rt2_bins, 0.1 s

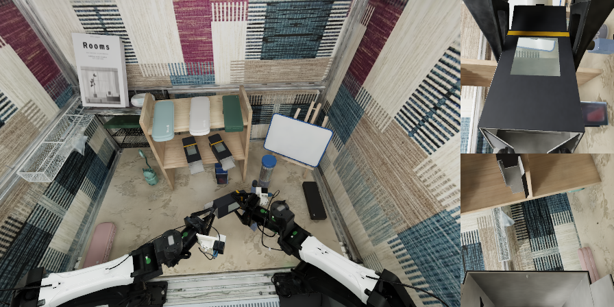R 242 -65 232, 60 79 -12, -21 1 -98, 61. L 193 21 246, 74 -65 -17, -21 0 -98, 31. Camera -83 -31 900, 64 -4 -77, -6 -100 0

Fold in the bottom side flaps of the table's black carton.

0 128 128 128 128 128 128 95 129 125 127 130 129 128 170
